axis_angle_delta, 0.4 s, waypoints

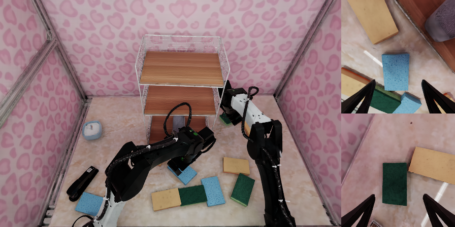R 554 -264 66, 32 -37 -87, -88 -46 -13, 93. L 283 9 72, 19 12 -97, 69 -72 4, 93. Camera -111 55 885, 64 0 -77, 0 -100 -1

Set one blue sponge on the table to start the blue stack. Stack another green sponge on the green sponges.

right position: 0.2 -1.0 -0.1; rotation: -0.86 -0.04 -0.51 1.9; gripper: 9.4
left position: -0.8 -0.1 -0.5; rotation: 0.44 0.90 0.02 2.1; gripper: 9.4
